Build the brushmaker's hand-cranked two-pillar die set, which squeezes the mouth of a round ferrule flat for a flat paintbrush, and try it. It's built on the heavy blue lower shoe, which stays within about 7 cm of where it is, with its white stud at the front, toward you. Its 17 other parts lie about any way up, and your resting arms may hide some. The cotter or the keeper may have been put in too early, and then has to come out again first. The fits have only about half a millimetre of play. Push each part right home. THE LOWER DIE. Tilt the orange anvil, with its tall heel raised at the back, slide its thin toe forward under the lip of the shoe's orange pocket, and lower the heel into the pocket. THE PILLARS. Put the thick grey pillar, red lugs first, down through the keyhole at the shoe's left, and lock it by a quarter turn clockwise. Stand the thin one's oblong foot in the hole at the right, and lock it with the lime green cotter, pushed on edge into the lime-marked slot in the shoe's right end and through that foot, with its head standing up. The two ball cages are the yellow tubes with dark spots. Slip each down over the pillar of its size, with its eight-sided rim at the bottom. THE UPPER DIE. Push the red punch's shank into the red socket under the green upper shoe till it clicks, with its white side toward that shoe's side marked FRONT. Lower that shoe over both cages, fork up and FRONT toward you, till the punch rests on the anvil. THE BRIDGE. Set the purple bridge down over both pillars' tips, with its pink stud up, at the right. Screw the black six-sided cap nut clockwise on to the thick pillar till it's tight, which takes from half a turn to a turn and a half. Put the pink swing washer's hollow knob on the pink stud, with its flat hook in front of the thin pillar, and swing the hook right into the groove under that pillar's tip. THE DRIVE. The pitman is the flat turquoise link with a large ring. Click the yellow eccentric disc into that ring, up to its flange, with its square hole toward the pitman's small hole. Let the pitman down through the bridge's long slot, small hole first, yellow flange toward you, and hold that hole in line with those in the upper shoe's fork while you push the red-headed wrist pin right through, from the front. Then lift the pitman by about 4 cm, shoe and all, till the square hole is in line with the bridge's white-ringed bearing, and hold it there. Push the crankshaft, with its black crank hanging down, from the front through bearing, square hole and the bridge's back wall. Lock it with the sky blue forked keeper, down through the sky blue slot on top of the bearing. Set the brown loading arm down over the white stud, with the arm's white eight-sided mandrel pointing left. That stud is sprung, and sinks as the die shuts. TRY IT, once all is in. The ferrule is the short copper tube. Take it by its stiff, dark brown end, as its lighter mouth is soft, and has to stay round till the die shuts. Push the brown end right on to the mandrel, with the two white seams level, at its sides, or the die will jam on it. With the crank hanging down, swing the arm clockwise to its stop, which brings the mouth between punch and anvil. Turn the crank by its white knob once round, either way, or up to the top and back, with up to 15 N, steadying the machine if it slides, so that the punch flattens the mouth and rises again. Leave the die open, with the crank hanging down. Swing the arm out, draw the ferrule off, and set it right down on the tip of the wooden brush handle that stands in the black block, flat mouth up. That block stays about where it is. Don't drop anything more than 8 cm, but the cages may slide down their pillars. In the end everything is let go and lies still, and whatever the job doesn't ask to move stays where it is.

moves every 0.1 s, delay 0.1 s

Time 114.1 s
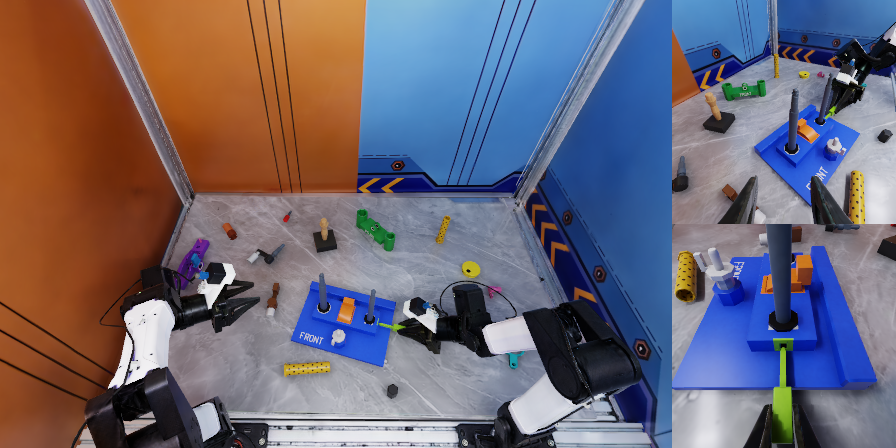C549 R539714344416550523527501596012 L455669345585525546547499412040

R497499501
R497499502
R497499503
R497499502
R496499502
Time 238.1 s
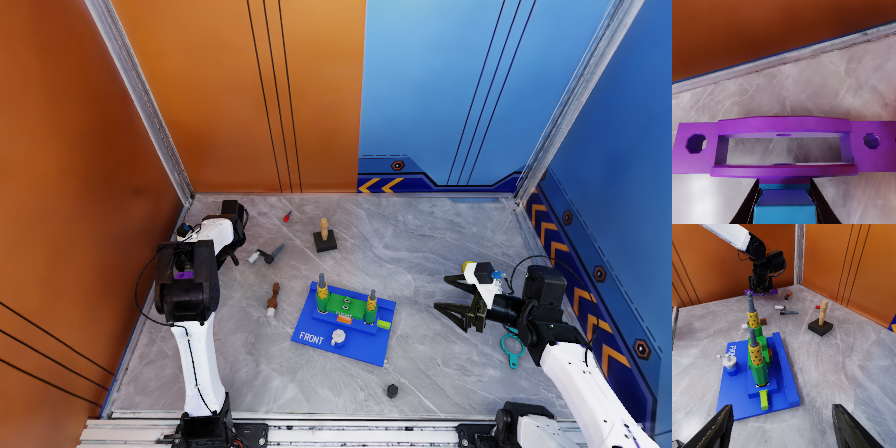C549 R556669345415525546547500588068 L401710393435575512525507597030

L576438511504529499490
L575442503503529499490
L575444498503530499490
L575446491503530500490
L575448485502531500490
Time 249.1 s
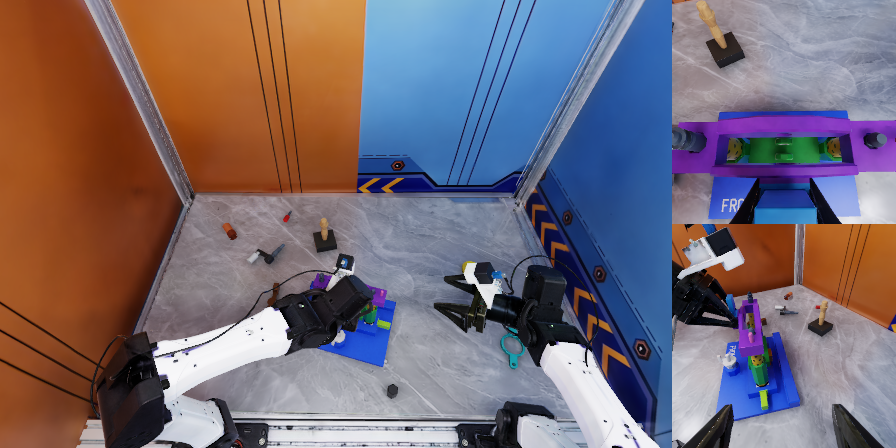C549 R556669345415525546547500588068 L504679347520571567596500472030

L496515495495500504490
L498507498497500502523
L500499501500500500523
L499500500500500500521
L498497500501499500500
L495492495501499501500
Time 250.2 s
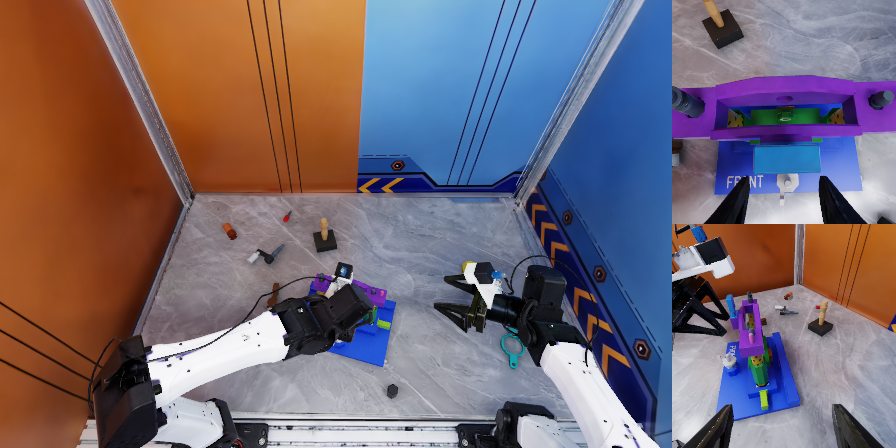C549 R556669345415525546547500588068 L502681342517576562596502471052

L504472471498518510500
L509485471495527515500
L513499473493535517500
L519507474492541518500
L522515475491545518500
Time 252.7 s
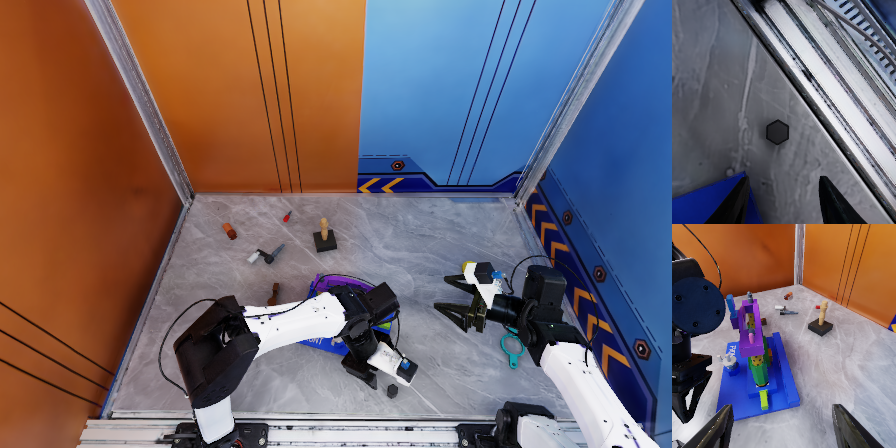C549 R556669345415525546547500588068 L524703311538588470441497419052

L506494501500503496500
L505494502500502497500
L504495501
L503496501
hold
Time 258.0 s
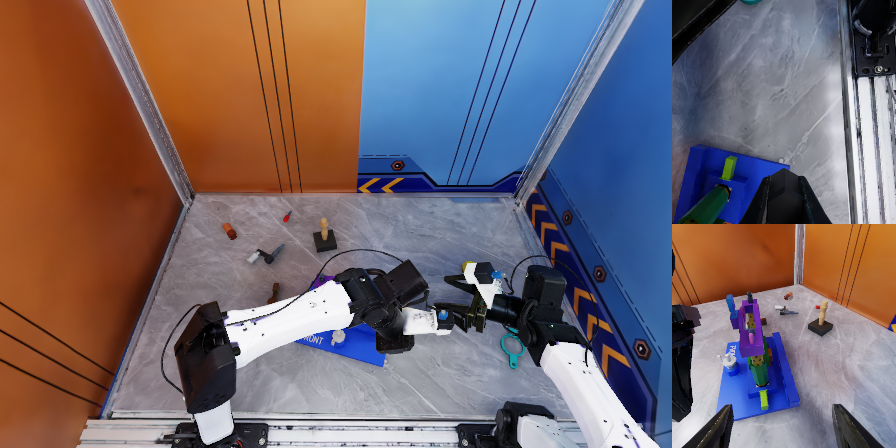C549 R556669345415525546547500588068 L538679324547588504501504400021

L482427542501449486490
L474431541500448485490
L468435541499447485490
L460445539498446486490
L455452538497446487490
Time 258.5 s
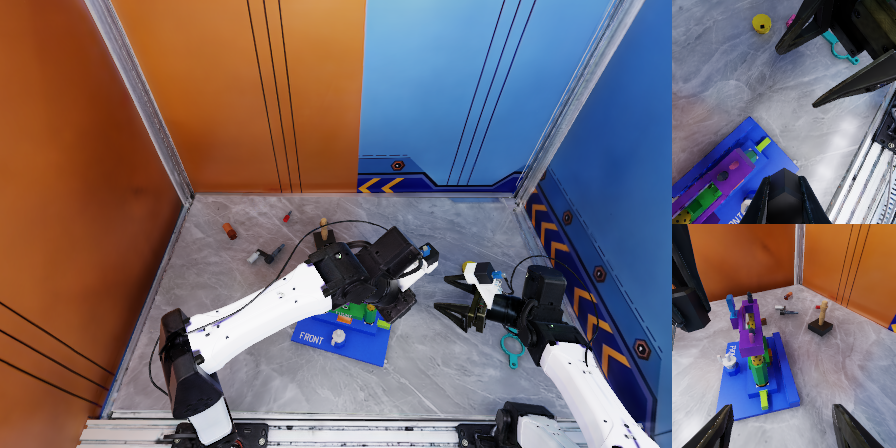C549 R556669345415525546547500588068 L534658336549582529552500414021

L447466536496446491490
L441475535496446494490
L436491532495447499490
L432504531494448504490
L435516529494451507490
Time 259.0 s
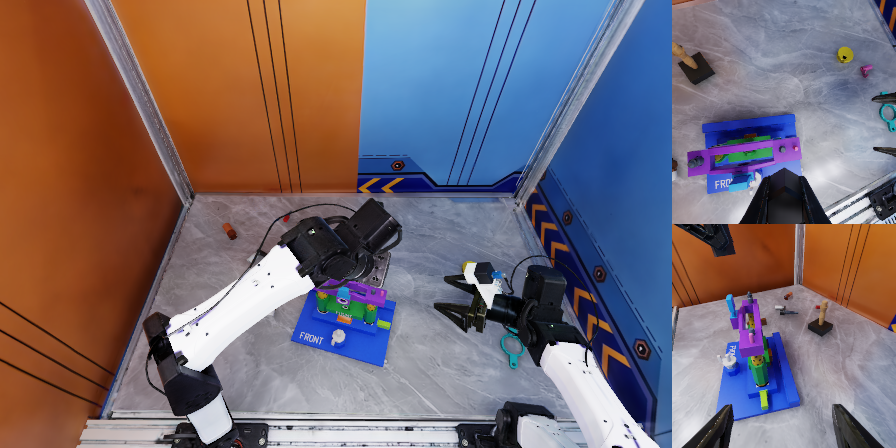C549 R556669345415525546547500588068 L515647350527582550594489468021

L438521527495454508490
L447524522498461508490
L454523520500467506490
L468527514501478505490
L480530511502487504490
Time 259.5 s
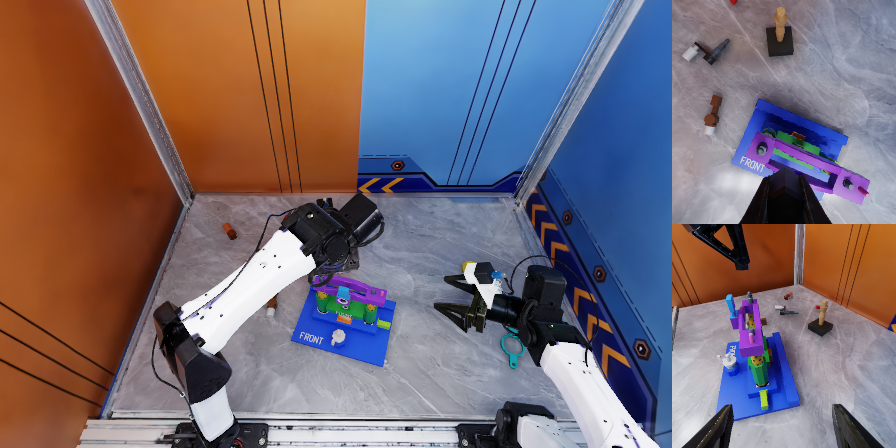C549 R556669345415525546547500588068 L496657358496588548599496516021

L488525507503493503490
L492515506504496502490
L494499507506497500490
L494491508507498499490
L494490506506498500490
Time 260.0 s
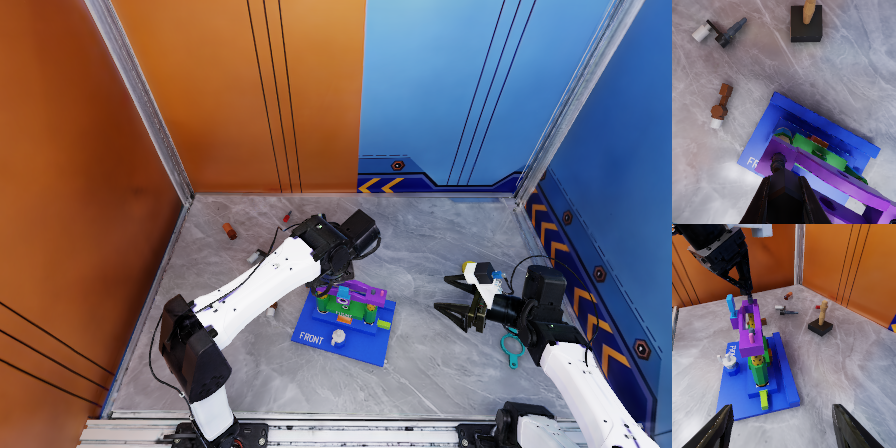C549 R556669345415525546547500588068 L493669358488589543597502523021

L493490506506498500490
L493490505505498500490
L493490505505498500490
L493491505505498500490
L495493504504499500490
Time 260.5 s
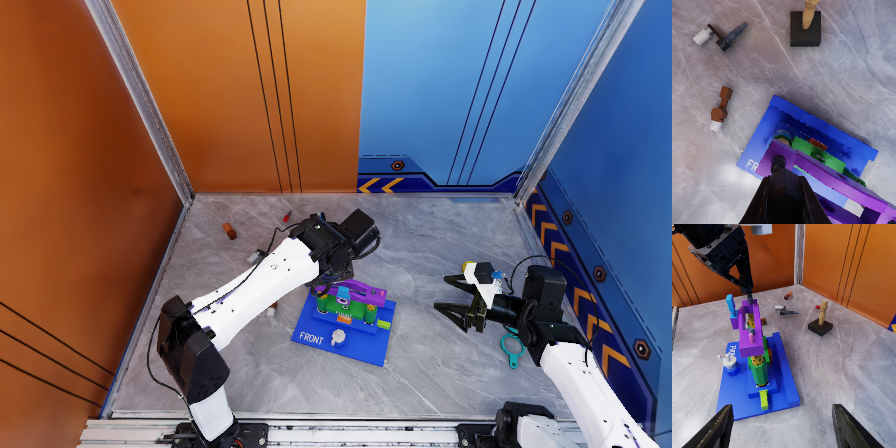C549 R556669345415525546547500588068 L492668358488589545597501523021

L497497502
hold
hold
hold
hold
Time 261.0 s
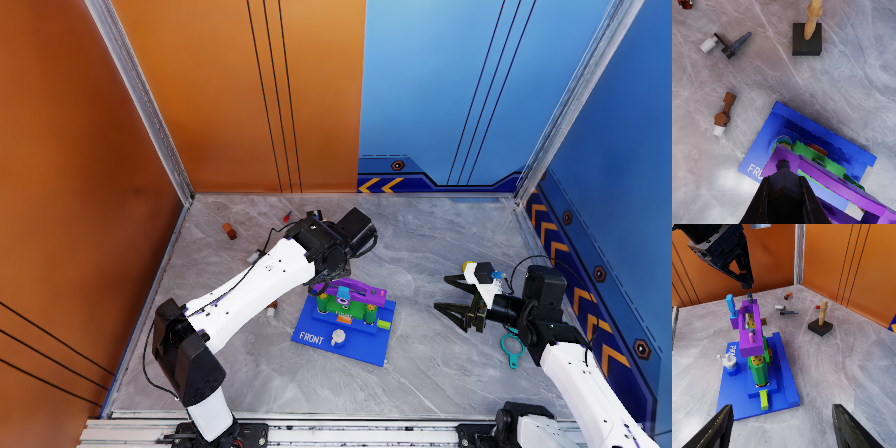C549 R556669345415525546547500588068 L491666359488587548597500524021

L500501501
L500502502501500499490
L499503502
L499503501
L500501501
L501500501
L501501501
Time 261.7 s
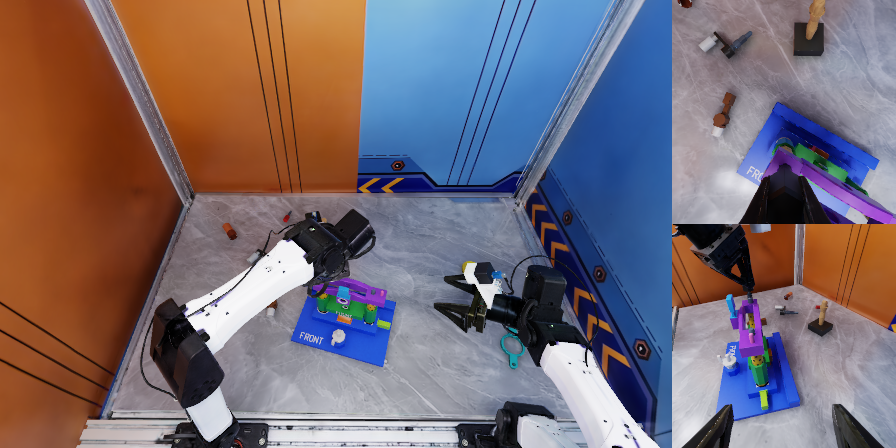C549 R556669345415525546547500588068 L490668360488587548597500525021

L501501500
L501502500
L500501500
L501501500
L501501500
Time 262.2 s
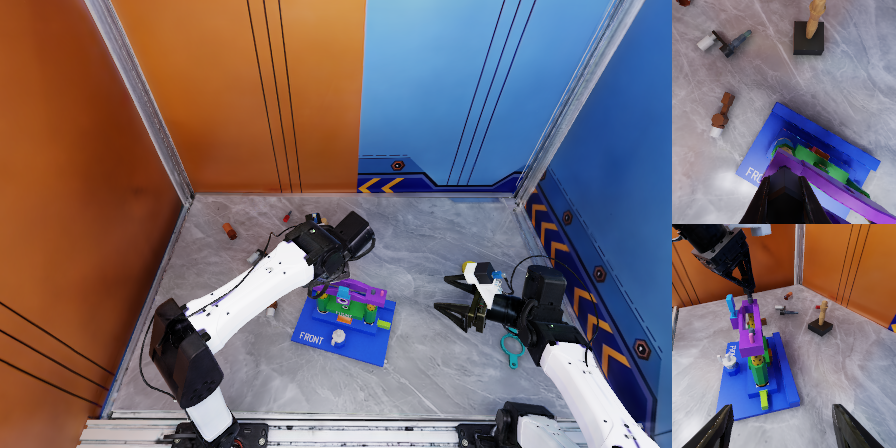C549 R556669345415525546547500588068 L490669360488587548597500525021

L501501500
L501501500
L501501500
L501501500
L500503500
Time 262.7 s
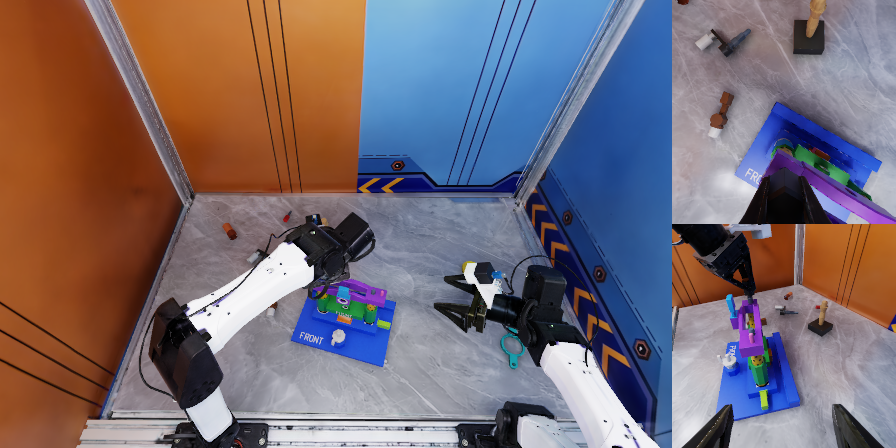C549 R556669345415525546547500588068 L490670360488587549597499525021

L500505499
L500505499
L500504500
hold
hold
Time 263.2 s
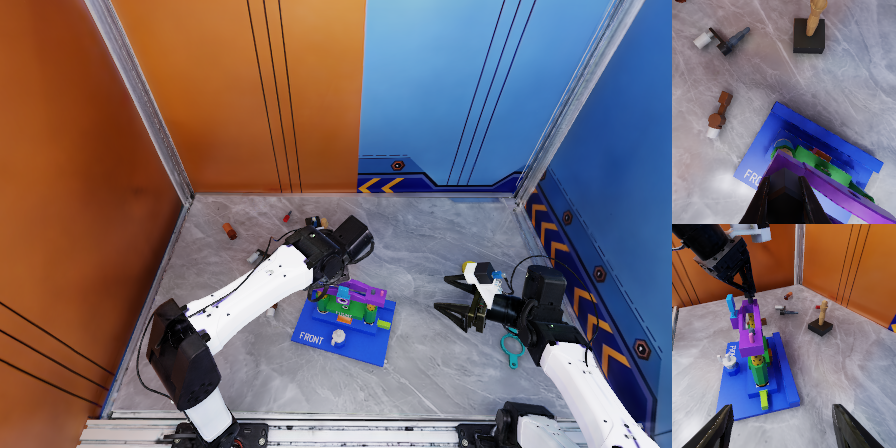C549 R556669345415525546547500588068 L490672360488586549597499525021

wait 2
L500503499
L500506499
L500505500
L501505500
L501506500
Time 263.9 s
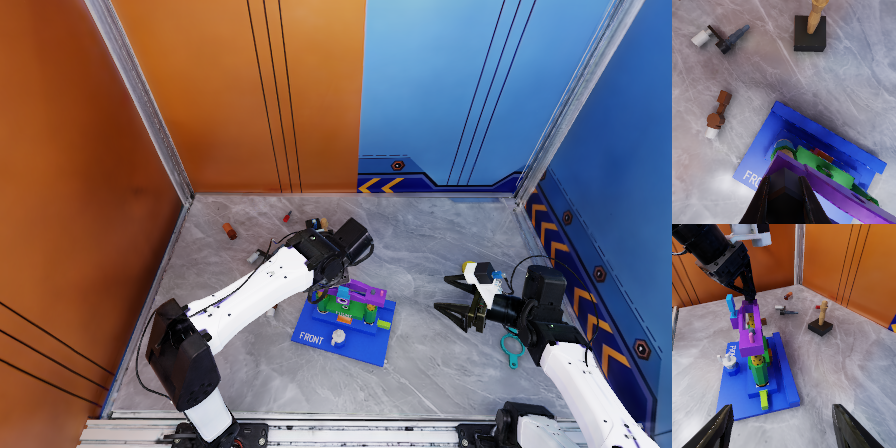C549 R556669345415525546547500588068 L490673360488586549597499525021

L500506500
L500504499
L500504499
L500504499
L500504499
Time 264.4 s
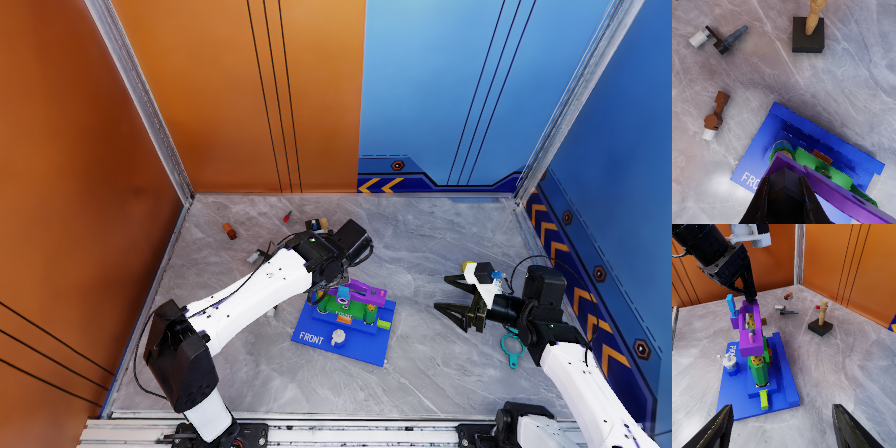C549 R556669345415525546547500588068 L490674360489586550597498525021

L500504499
L500504499
L500504499
L500504499
L500504499
L500504499
L500504499
L500504499
L500504499
L500504499
L503503501498507501490
L507503503497515502490
L508502502498525501490
L509502501498532500490
L510502500499538499490
L510502500499541499490
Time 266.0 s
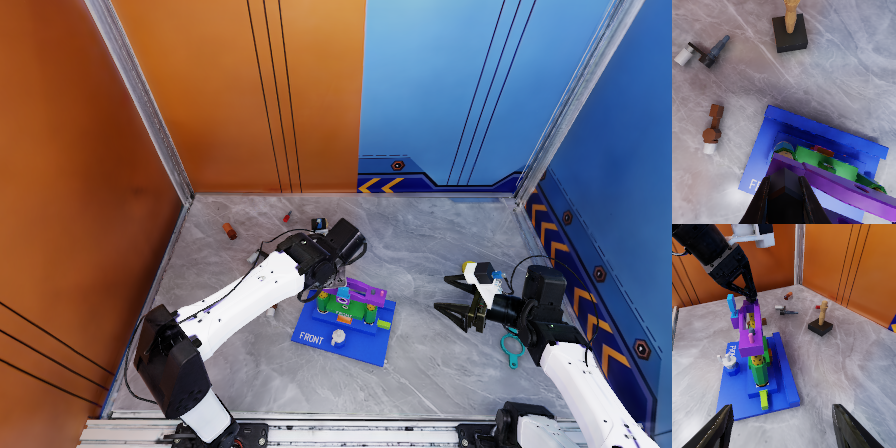C549 R556669345415525546547500588068 L491674360498586551600500504021

L510502498499543500490
L510502497499543500490
L509502495499543500490
L508503494499543500490
L507503493499544500490
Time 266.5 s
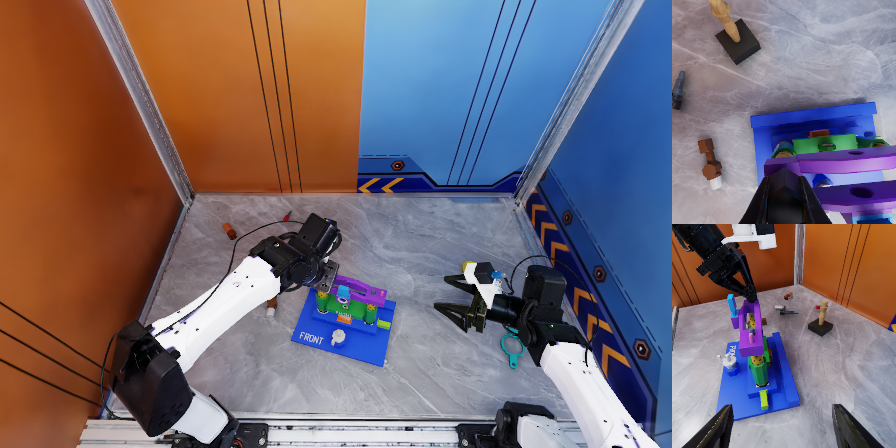C549 R556669345415525546547500588068 L491674360521586546591500458021

L506503492499544500490
L505503491499543500490
L505503490499543500490
L504503490498542500490
L503503490498542501490
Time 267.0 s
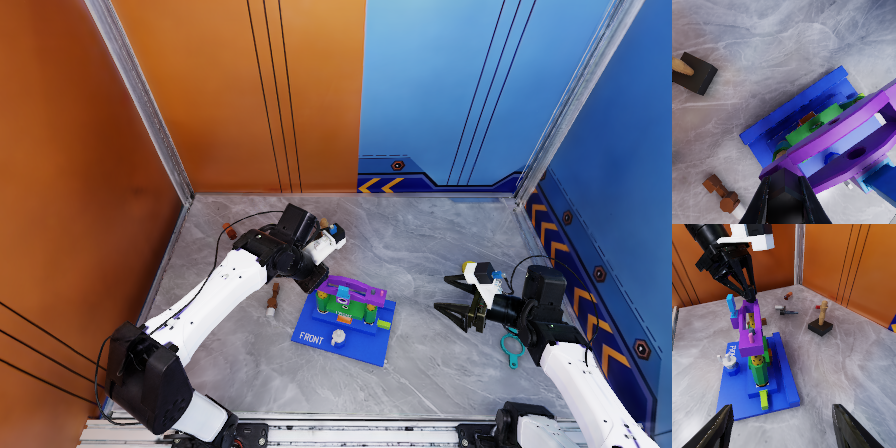C549 R556669345415525546547500588068 L492674360540586532561501421021

L502503489497542501490
L500503488497542501490
L500503488497541500490
L498502488497540500490
L498502490498538500490
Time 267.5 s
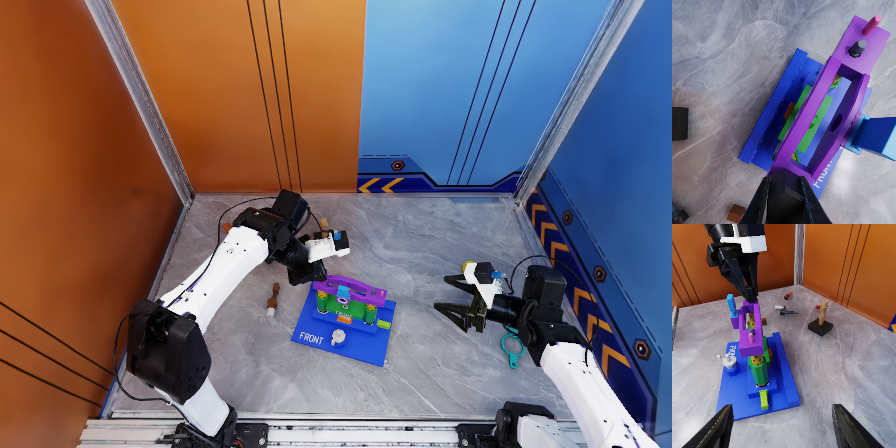C549 R556669345415525546547500588068 L492674359550586510517501401021

L498502491498535500490
L498502494498529500490
L498502496498525500490
L499502499498517500490
L499502501499512500490
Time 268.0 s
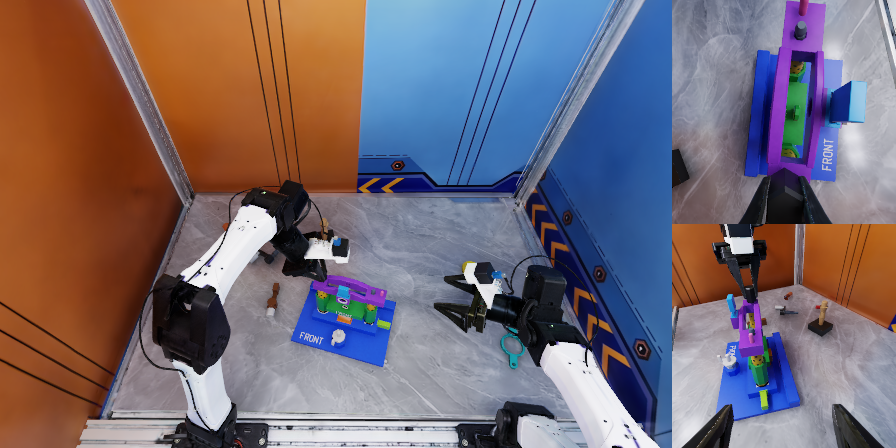C549 R556669345415525546547500588068 L492674359550587492482501402021

L499502502499507500490
L500502502499504500490
L500501502
L500501503
L500501503
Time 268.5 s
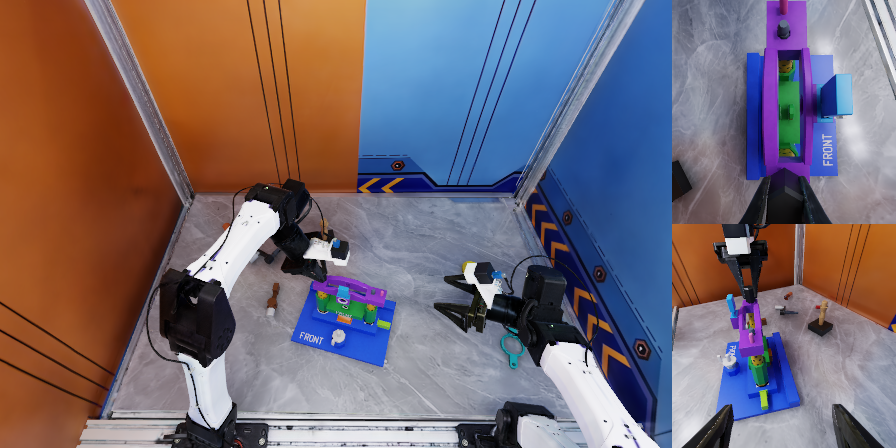C549 R556669345415525546547500588068 L492674358548587487472501404021

L500501503
L500501503
L500501502
L500502502
L500502502
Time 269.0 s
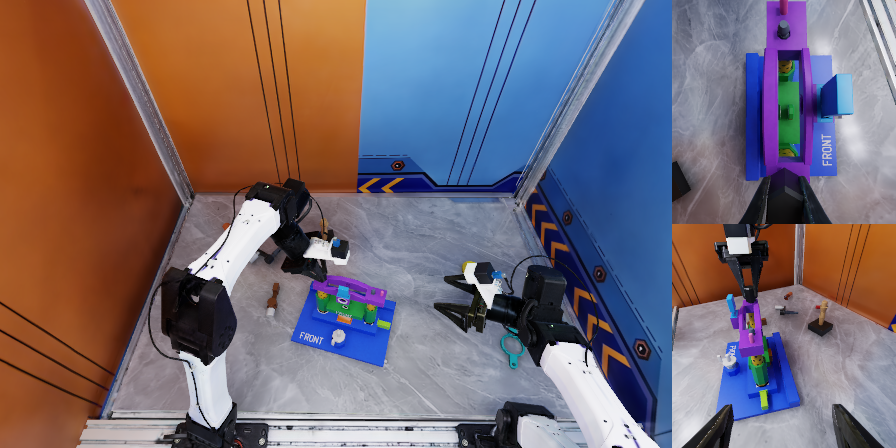C549 R556669345415525546547500588068 L492674359548586486472500404021

L500501504500498500516
L501501505500497500516
L501500509501490500515
L504493510502483498500
L505488512503469497500
L504487515504458497500
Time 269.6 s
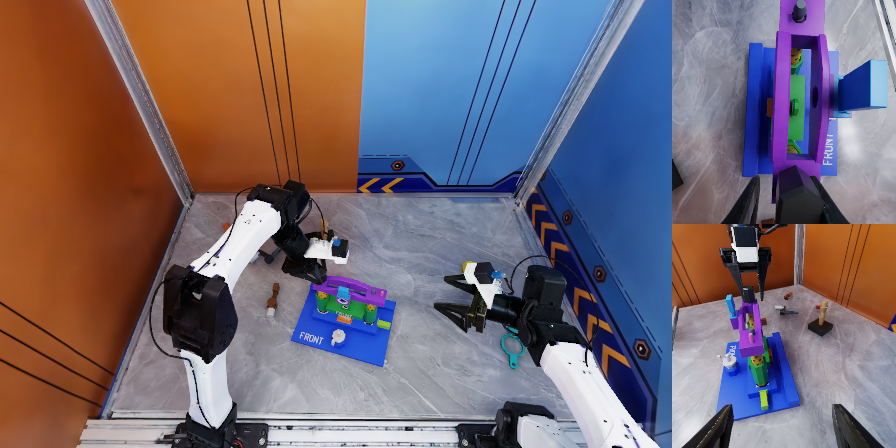C549 R556669345415525546547500588068 L491677360547587488480497402037

L502486516505444497500
L501485518505434497500
L499485517506427496500
L497486516506422496500
L495487514506420495500
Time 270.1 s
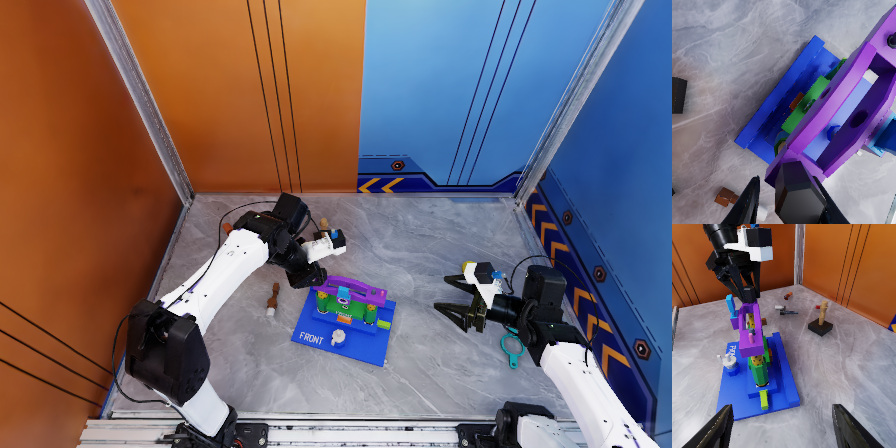C549 R556669345415525546547500588068 L489677360541589518544498410037

L494488511506419495500
L493488508507425495500
L492490504507430496500
L492490502506439496500
L493490501505446497500
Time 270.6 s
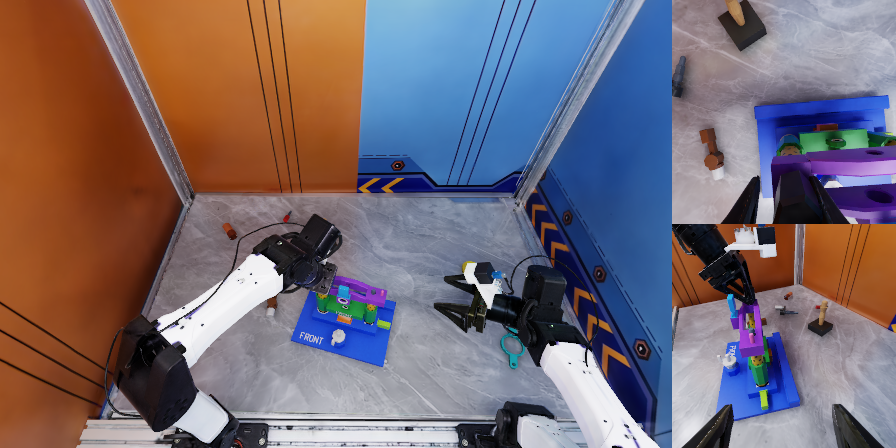C549 R556669345415525546547500588068 L489677360514589544594502466037

L495490501504456497500
L496490499504463497500
L498490499504474497500
L501490500503482497500
L502490500503489497500
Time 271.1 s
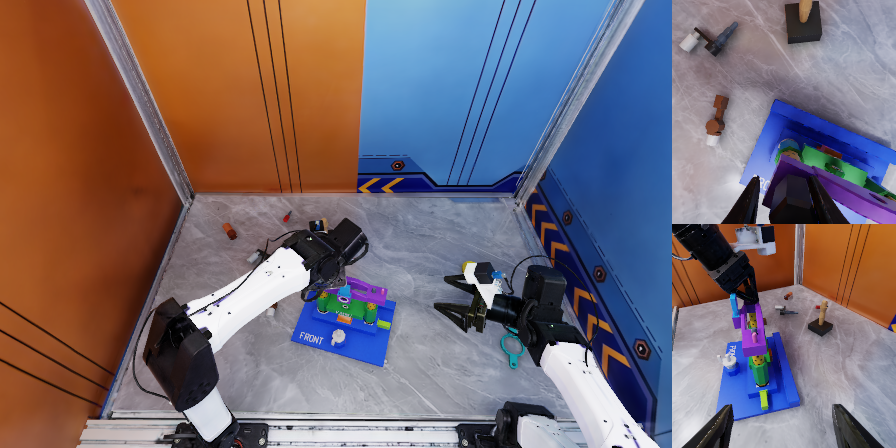C549 R556669345415525546547500588068 L489676360490588546599503516037

L503491501504492497500
L503491502505494497500
L503491503505495496500
L503491504505495496500
L503491504505495496500
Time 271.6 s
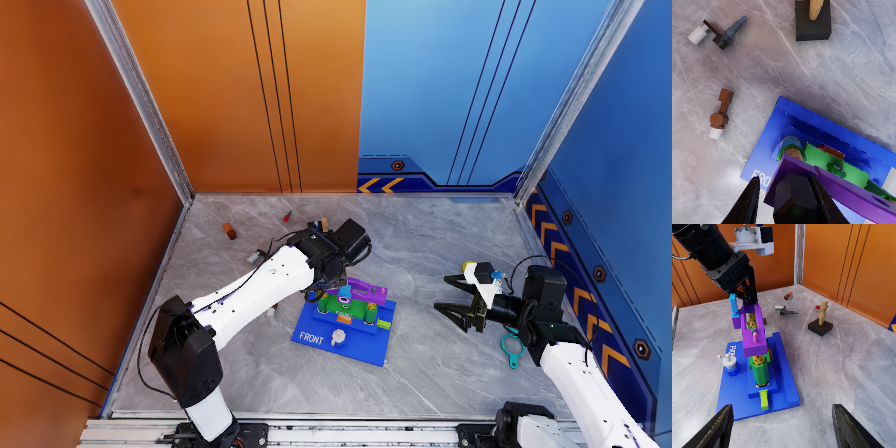C549 R556669345415525546547500588068 L489676359487589545598504520037

L503491504505496496500
L504491504505497497500
L504491505504497497500
L503491505504497497500
L504492505504498497500
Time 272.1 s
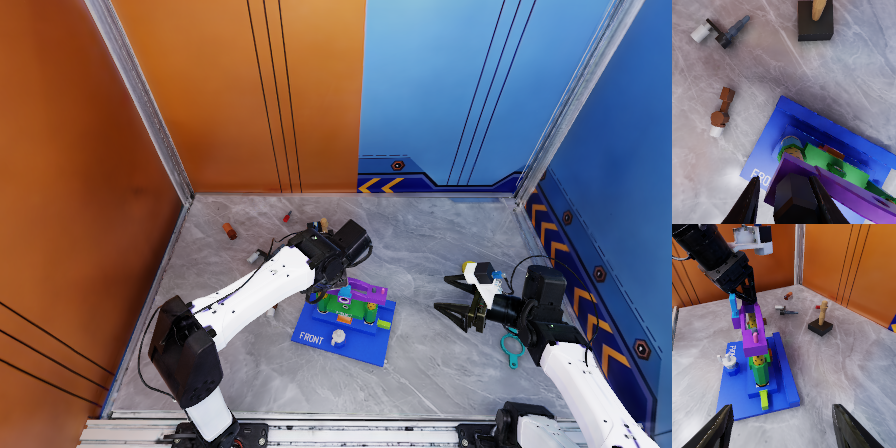C549 R556669345415525546547500588068 L489676359486588545598504522037

L504492505504498496500
L504492505504498496500
L504492505504498497463
L504492505504498497463
L499493503503499499478
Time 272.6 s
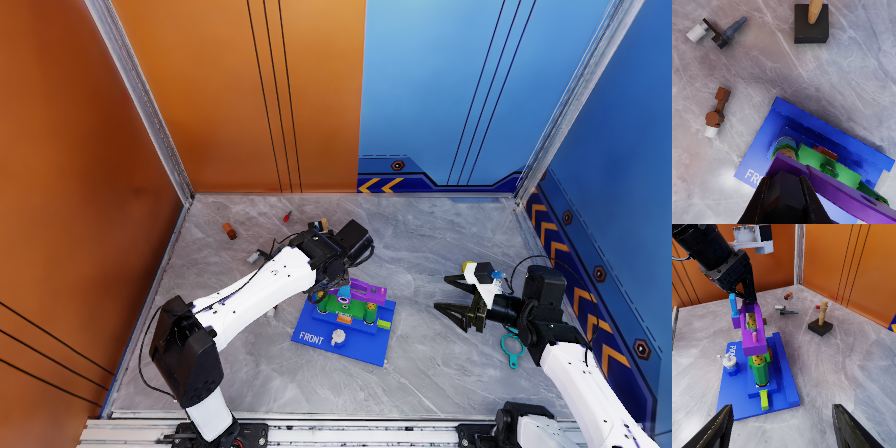C549 R556669345415525546547500588068 L491675360488587547597501524023

L497498500500502501478
L498500498499504501478
L498500498499504501490
L498501498499504501490
L500500499499504501490
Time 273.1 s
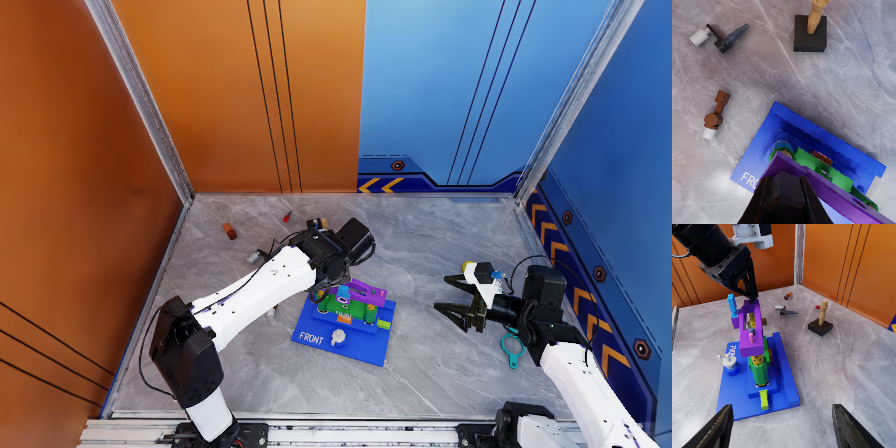C549 R556669345415525546547500588068 L491674360488587549597499526023

L500500500500500500490
L500500500500500500490
hold
hold
L502501500500507500490
L504503500499514499490
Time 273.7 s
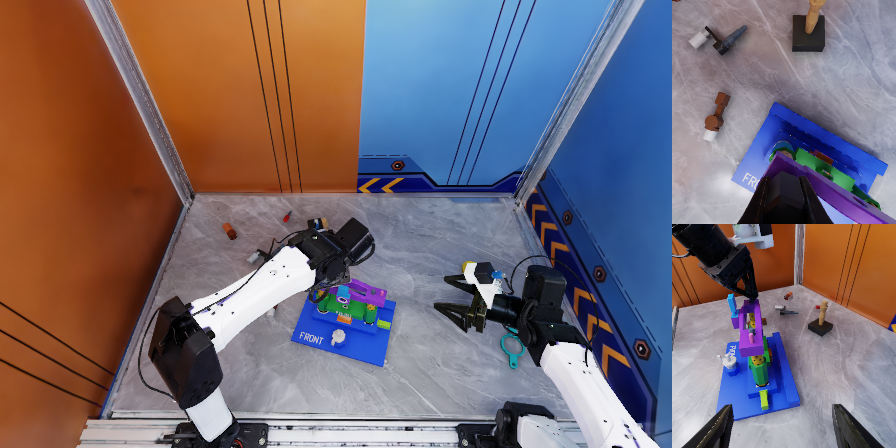C549 R556669345415525546547500588068 L491674360488586549597500524023

L504503500499518499490
L504502500499519499490
L504502499499519500490
L504502499499519500490
L505502499499519500490
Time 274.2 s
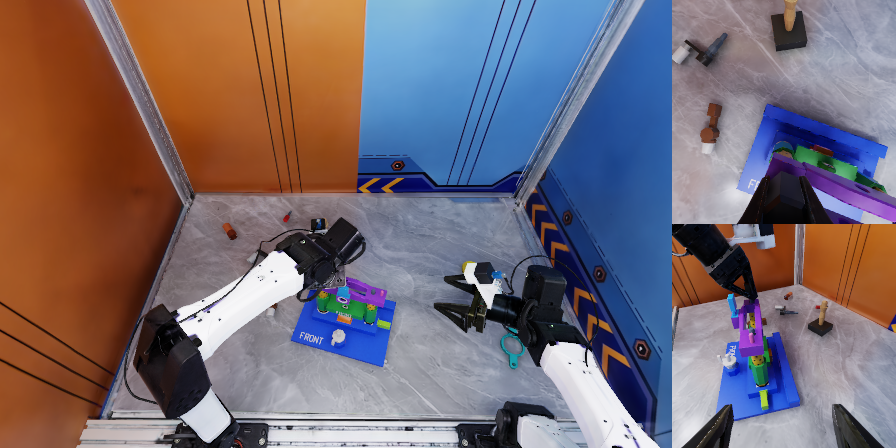C549 R556669345415525546547500588068 L491674360498586550600499506023

L505502499499519500490
L505502499500519500490
L505502499500519500490
L505502499500520500490
L505502498499520500490
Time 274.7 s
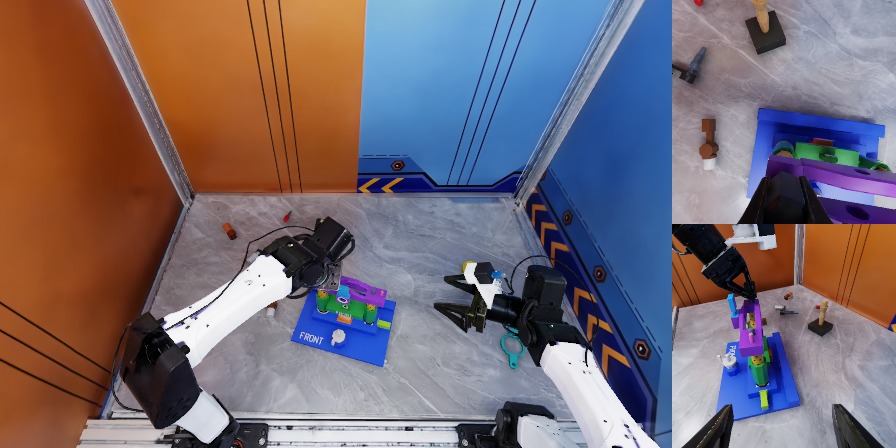C549 R556669345415525546547500588068 L491674360507586550599500487023

L505502498499520500490
L504502498499520499490
L504502498499520499490
L504502497500520499490
L505502497500520500490
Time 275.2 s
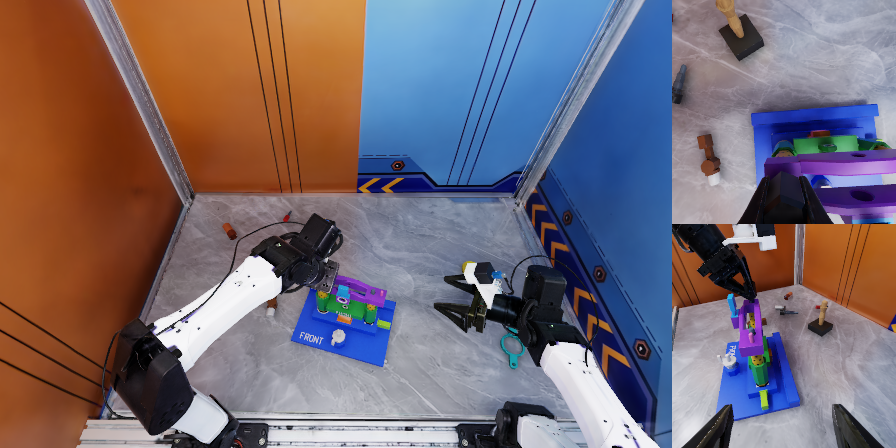C549 R556669345415525546547500588068 L491674360518587547593500464023

L505502497500519500490
L505502497499520499490
L504502497499520499490
L504502496499520499490
L504502496500520499490
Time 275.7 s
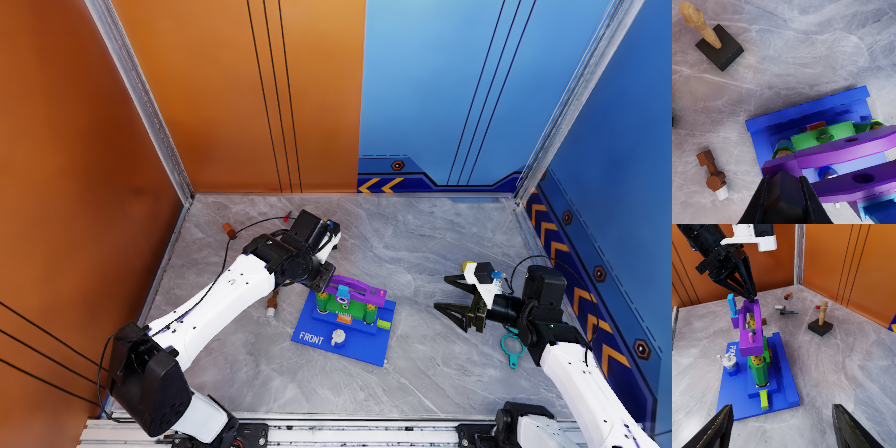C549 R556669345415525546547500588068 L491674360527587542584500445023

L504502496500520499490
L504502496500520499490
L504502496500520499490
L504503496499519499490
L504503495499519500490
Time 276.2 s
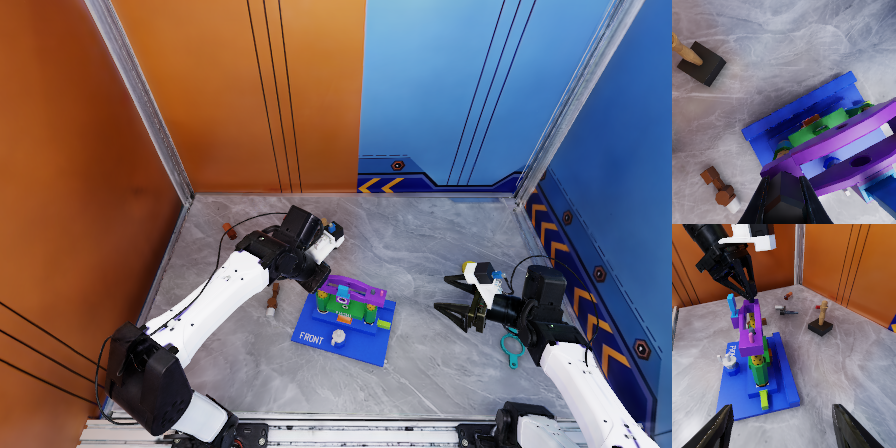C549 R556669345415525546547500588068 L491674360536586536571501429023

L504503495498520500490
L504503495497520500490
L505504496497520499490
L505504495497520499490
L504503495497520499490
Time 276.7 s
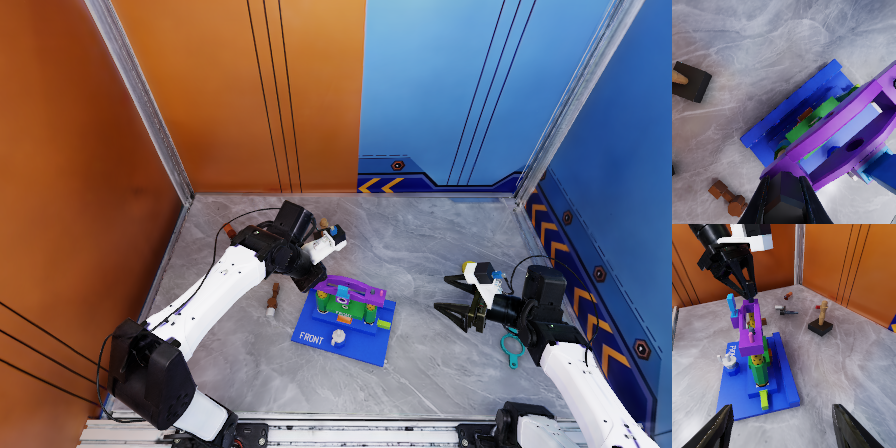C549 R556669345415525546547500588068 L491674360541586530556502417023

L504503495497520500490
L503504495497520500490
L503504495497519500490
L503504495496519499490
L503504495496519499490
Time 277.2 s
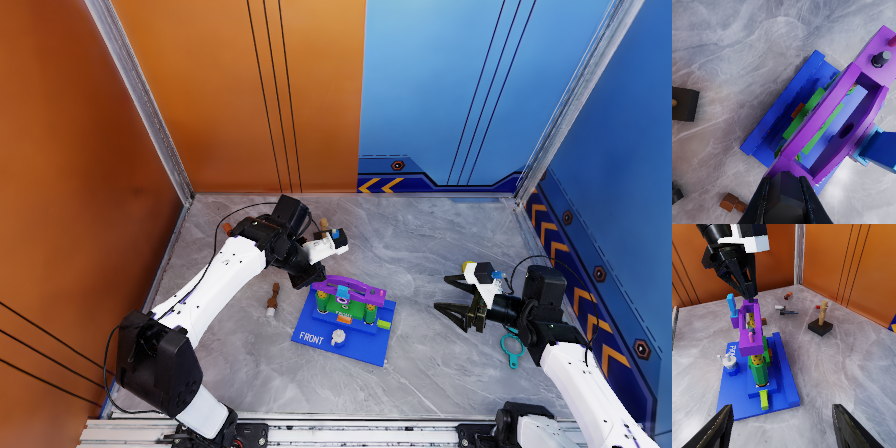C549 R556669345415525546547500588068 L491674359546586520536503407022

L502503494496519499490
L502503494496519499490
L502503494496519499490
L502503494496519499490
L502503493496519499490
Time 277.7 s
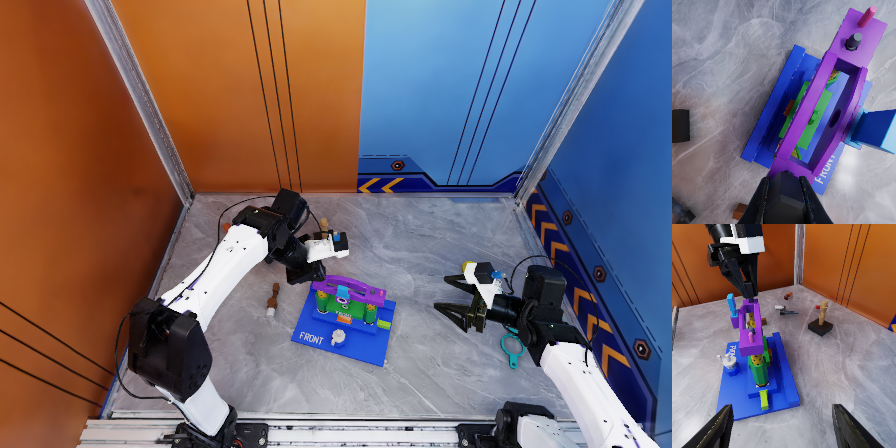C549 R556669345415525546547500588068 L491674359549587510515503401022

L502503493496519499490
L501503493496519499490
L501503493495519498490
L501503493495518498490
L501503493495518498490
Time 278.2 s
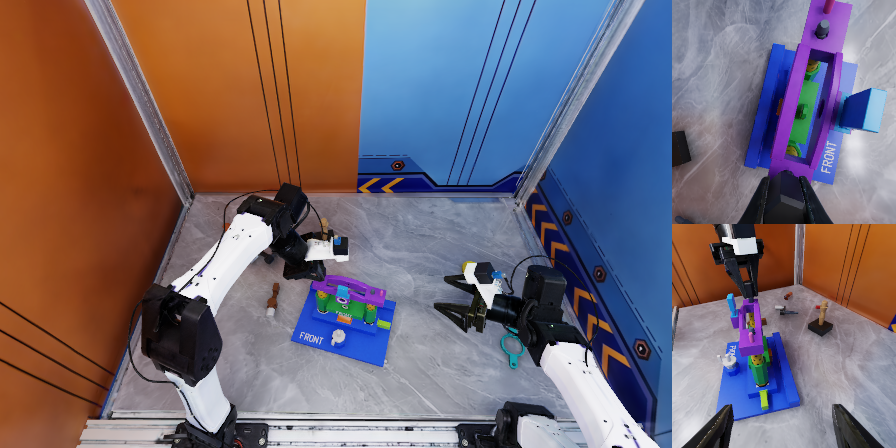C549 R556669345415525546547500588068 L491674359548587500494503400022

L501503493495518498490
L502503495495516498490
L502503498495514498490
L502503498495510498490
L502503498495506498490
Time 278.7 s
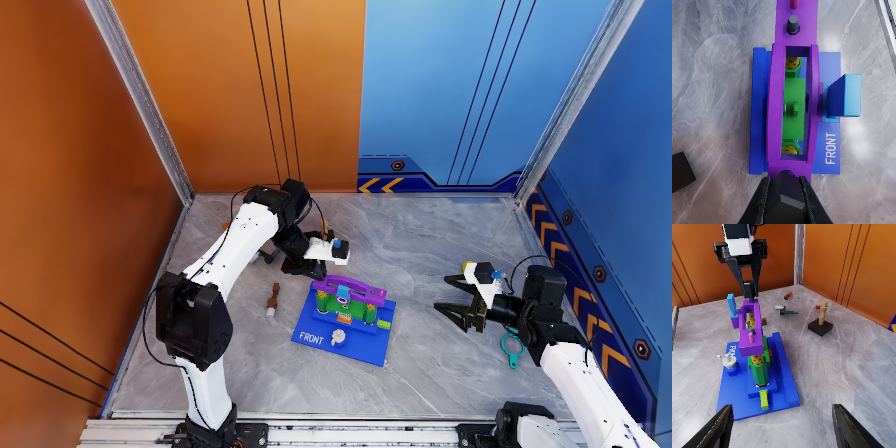C549 R556669345415525546547500588068 L491674359547588490475503403022

L501503497495503498490
L501503498495501498490
L502503499496500498490
L502503499495500498490
L502503499496500498490
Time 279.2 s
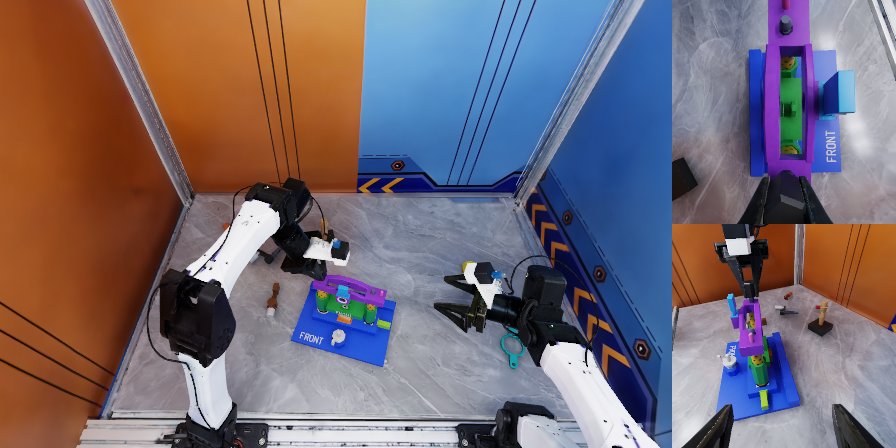C549 R556669345415525546547500588068 L491674359547587488471503404022

L502503499497500499490
L501502498
L501502499
L501502499
L501502499
L500502499
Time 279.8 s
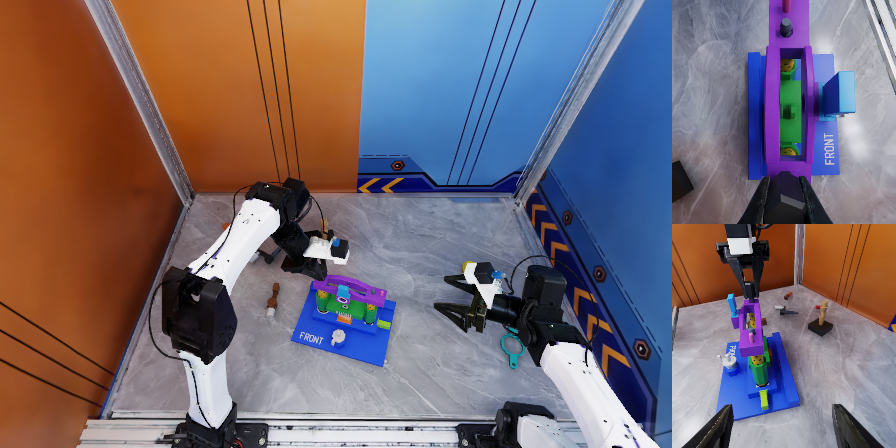C549 R556669345415525546547500588068 L492674359548587486471501404022

hold
hold
hold
L501499500500499499515
L501499502500498500515
L502498505501490499514
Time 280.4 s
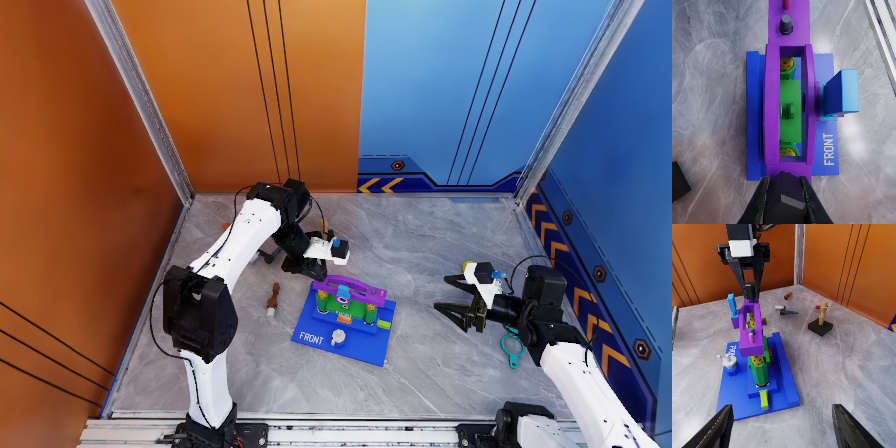C549 R556669345415525546547500588068 L492675360548587486471500404029

L502496507500482499500
L502494509500468499500
L501488513502458498500
L499487513502444498500
L497487515502434497500
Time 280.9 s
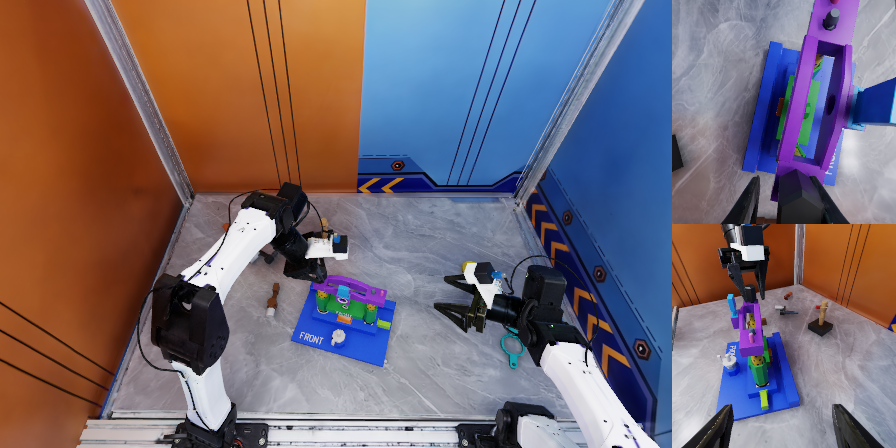C549 R556669345415525546547500588068 L491677361549587498500498400037

L496487513503427497500
L494487513503423496500
L492488511504421496500
L490490508504419496500
L489491505504424497500
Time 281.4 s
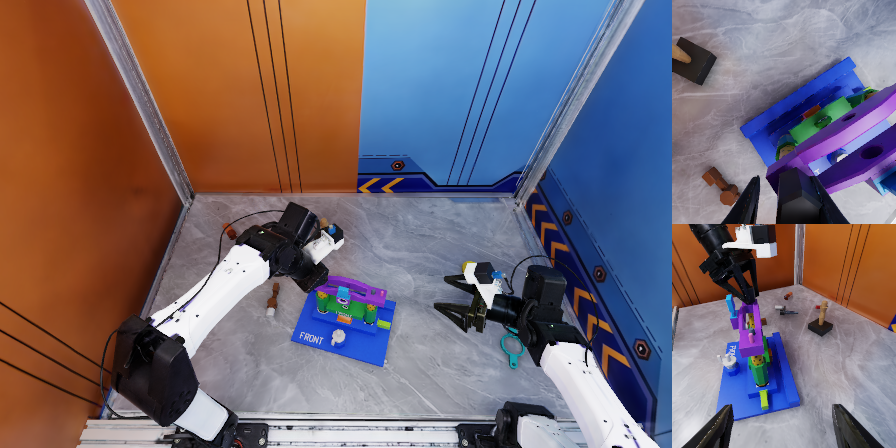C549 R556669345415525546547500588068 L490676360532588534572500431037

L488492502504429497500
L488493502504438498500
L489493502503446499500
L491495501503456500500
L492495499502463501500
